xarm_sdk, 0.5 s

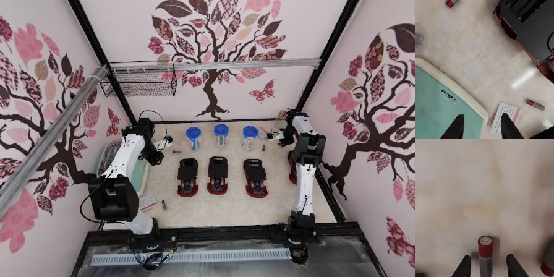R 510 -422 21, 11 0 -99, 99 -8 11, 36. L 310 304 181, 18 0 -98, -70 -70 -13, 39. Camera -150 49 860, 65 0 -76, -3 -100 -3
right.set_servo_cartesian([510.0, -422.2, 20.7, 173.9, -0.3, 85.7])
right.set_gripper_position(336)
left.set_servo_cartesian([309.8, 303.8, 181.3, -172.7, -7.3, -45.9])
left.set_gripper_position(364)

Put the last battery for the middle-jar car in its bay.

right.set_servo_cartesian([509.3, -422.6, 16.4, 174.6, 0.1, 85.7])
right.set_gripper_position(344)
left.set_servo_cartesian([309.5, 303.6, 181.4, -172.8, -7.4, -45.9])
left.set_gripper_position(359)
